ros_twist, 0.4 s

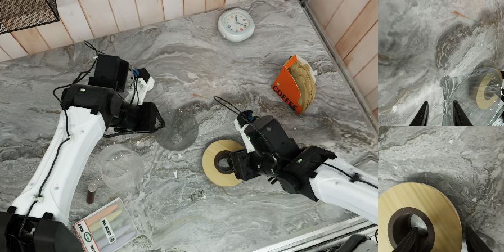R 297 -180 30, 41 22 -89, 7 -98 -20, 58. L 429 0 77, -1 -51 -86, -42 -78 47, 32. Camera 150 2 756, 34 -11 -93, -30 -95 0

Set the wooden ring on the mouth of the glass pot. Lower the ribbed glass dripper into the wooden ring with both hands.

right_twist: {linear: {x: 0.000, y: -0.001, z: 0.000}, angular: {x: 0.01, y: -0.01, z: 0.01}}
right_gripper: {position: 0.000}
left_twist: {linear: {x: 0.000, y: 0.000, z: 0.003}, angular: {x: 0.00, y: 0.00, z: 0.00}}
left_gripper: {position: 0.000}
